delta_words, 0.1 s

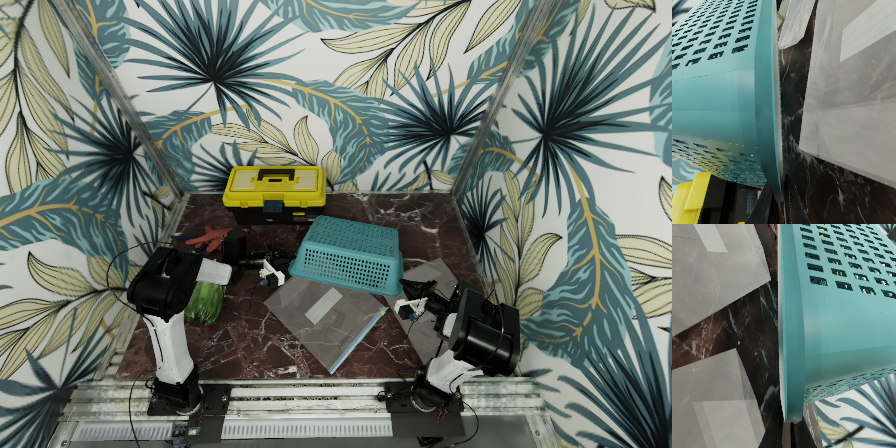R 215 806 405, -70 20 69, 11 -92 38, 8. L -132 806 490, 95 23 21, -14 92 -37, 8. Camera 883, 1 79 62, 100 -1 0

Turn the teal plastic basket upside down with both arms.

R left 2 up 2 near 1 ccw 1 tipleft 1 close 4 L left 2 down 2 away 2 tipnear 1 ccw 1 tipleft 1 close 4
